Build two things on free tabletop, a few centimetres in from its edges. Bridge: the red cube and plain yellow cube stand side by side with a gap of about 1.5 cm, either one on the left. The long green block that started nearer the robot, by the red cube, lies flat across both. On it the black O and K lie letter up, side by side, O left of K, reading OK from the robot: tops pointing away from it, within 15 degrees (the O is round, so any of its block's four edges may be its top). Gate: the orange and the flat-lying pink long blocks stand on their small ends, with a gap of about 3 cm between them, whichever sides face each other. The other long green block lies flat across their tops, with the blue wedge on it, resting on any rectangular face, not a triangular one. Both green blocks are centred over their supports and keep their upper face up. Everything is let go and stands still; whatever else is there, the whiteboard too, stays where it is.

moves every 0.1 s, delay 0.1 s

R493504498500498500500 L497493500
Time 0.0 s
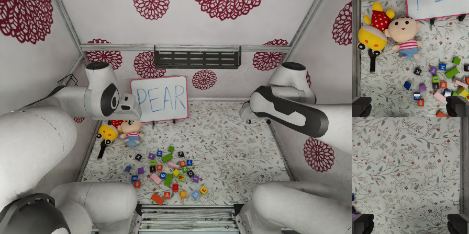C550 R596650364499600499600501498078e595562250 L443649362500600497600500502079e443562248

R487507495500497500500 L494486501
R474514490500494500476 L488474501
R464521486500491500476 L483464500
R457526483501490500490 L478457500500501500500
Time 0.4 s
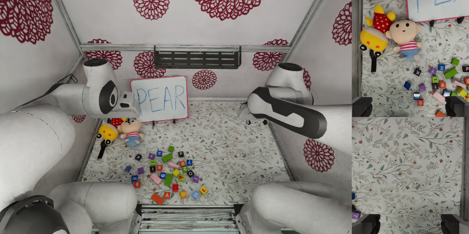C550 R593651363500600499600500502054e596562250 L442645362500600498600500503078e443563247

R455527481501490500510 L476455500
R457527480501491501500 L476456499501501500500
R457526480501492501500 L476457499
R458526480501492501500 L477458499
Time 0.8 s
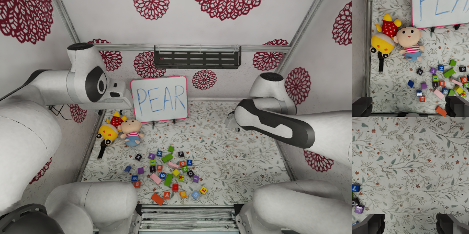C550 R580658359501600499599500514054e597562250 L436632363501600500600499503078e443564244

R457527481501492501500 L477458500
R469521485500495501500 L482469500
R468522486500495501500 L483473500
R467524486500495501500 L484475500499502501500
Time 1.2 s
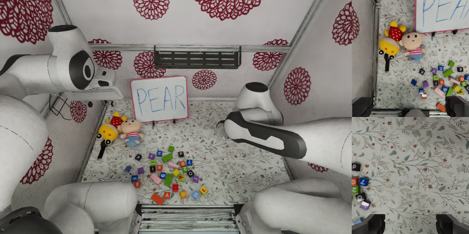C550 R569663354500600500597500524054e599562250 L431620363501600501600499503078e443565243

R461527484500493501500 L483474500
R469524486499495500500 L486480500
R467525486499495500500 L487483500
R466525486499495500500 L488487500
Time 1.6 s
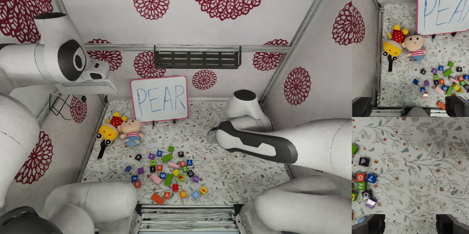C550 R560669351500600500595500532054e599561254 L428613363501600502600499503078e443565243

R460528484499493500500 L488487501
R469524487499495500500 L490491501
R468525486499495500500 L491495502497501501500
R466526486499495501500 L493499501497501501500
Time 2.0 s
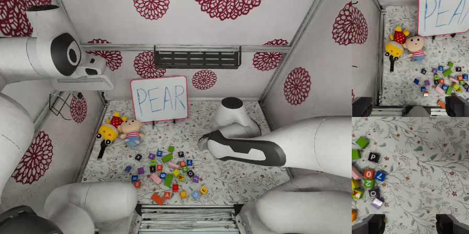C550 R550674348501600501592499539054e598559260 L427609363501600502600499503078e443565243

R461528484499493501500 L494501501497501501500
R468523487498495501500 L494501501497501501500
R466524487498495500500 L494501501
R463525488498495500500 L495500501
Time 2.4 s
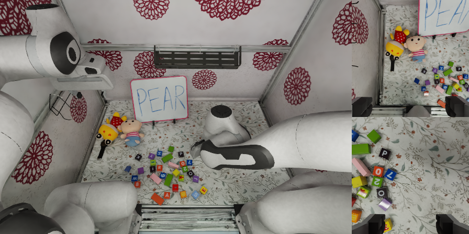C550 R542680344500600502588499547054e594557267 L426609363501600501600499503078e443564244

R458528486498493501500 L496500501
R466524488498495501500
R465526487498495500500
R463527488498494500500
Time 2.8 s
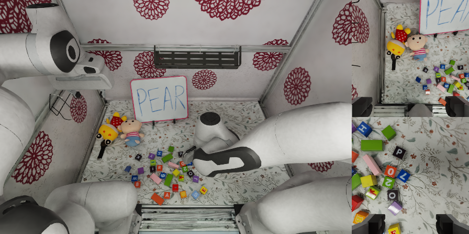C550 R532686340500600502585500553054e589557275 L425609363500600499600500502078e443564246

R459529486498493500500
R467525489498495500500
R466527488498494500500
R464529488499493499500
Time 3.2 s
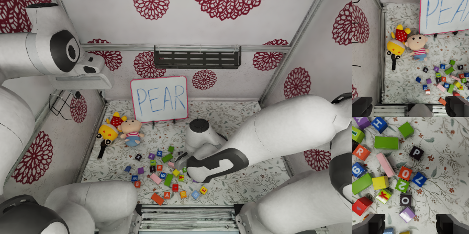C550 R523692337499600501580500559054e583557284 L425609364500600499600500502078e443564246

R460532486499492499500
R467527488498495500500
R469529489497495501500
R472529491498495501500
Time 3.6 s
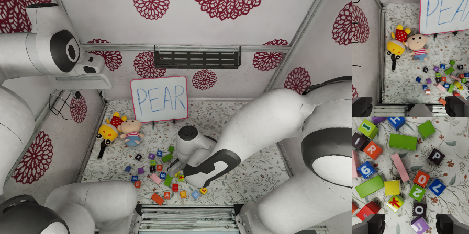C550 R514698334500600502575499566054e577559294 L425609364500600499600500502078e443564246

R474528491499495500500
R480524493498497500500
R486523495
R491522498
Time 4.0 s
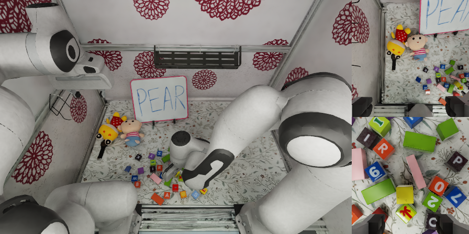C550 R508704332500600501571500570054e571563303 L425609364500600499600500502078e443564246

R494521499
R496518499500500500500
R496517499
R496516499
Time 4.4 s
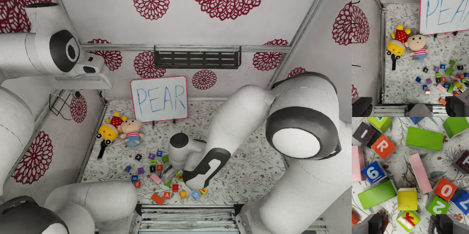C550 R507708332500600500571500571054e568565307 L425609363500600500600500502078e443564246

R497514499
R497514499
R497513499
R497511499
